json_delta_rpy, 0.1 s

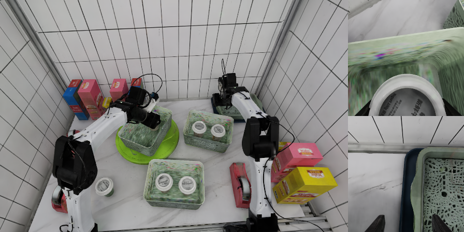R 609 -292 113, 62 2 -79, 3 -100 0, 55. L 476 71 149, 45 -36 -81, -59 -80 2, 70. Camera -94 -15 818, 66 -2 -75, -6 -100 -2

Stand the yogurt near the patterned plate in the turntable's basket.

{"right": {"position": {"x": 3.1, "y": -1.2, "z": -0.9}, "rotation": {"roll": 0.0, "pitch": 0.0, "yaw": -0.3}, "grip": 0.58}, "left": {"position": {"x": 0.3, "y": -0.2, "z": -2.6}, "rotation": {"roll": -0.2, "pitch": 0.0, "yaw": -0.1}, "grip": 0.65}}
